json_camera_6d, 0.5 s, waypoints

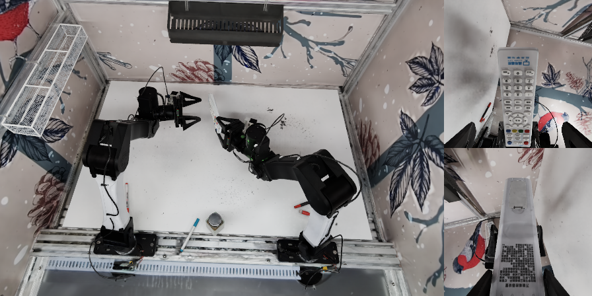R -10 -82 928, -69 -56 46, -7 68 73, 49. L -93 -143 974, 97 -12 23, 8 -68 -73, 89. Camera 945, 2 -49 -87
{"right": {"position": [-0.010, -0.082, 0.928], "rotation": [0.719, -0.476, 0.506, -0.066, 0.678, 0.732], "gripper": 0.049}, "left": {"position": [-0.093, -0.143, 0.974], "rotation": [-0.244, -0.722, 0.648, 0.083, -0.681, -0.728], "gripper": 0.089}}

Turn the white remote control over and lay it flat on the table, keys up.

{"right": {"position": [-0.010, -0.084, 0.923], "rotation": [0.718, -0.485, 0.499, -0.068, 0.666, 0.743], "gripper": 0.025}, "left": {"position": [-0.038, -0.150, 0.983], "rotation": [-0.225, -0.727, 0.648, 0.079, -0.677, -0.732], "gripper": 0.090}}
